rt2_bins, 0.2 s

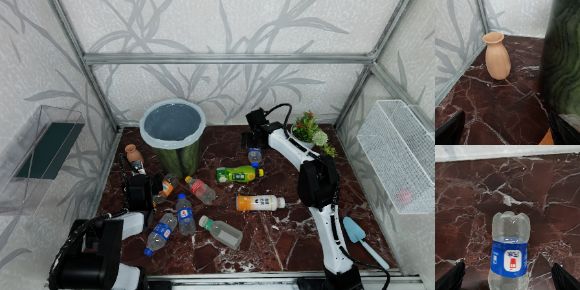R 556 -121 91, 52 -3 -85, -7 -100 -1, 91. L 373 346 110, 86 31 -41, 32 -95 -5, 91. Camera -109 60 886, 64 -1 -77, -1 -100 0

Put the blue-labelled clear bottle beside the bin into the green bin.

0 128 127 128 128 127 128 0 128 128 128 128 128 128 0
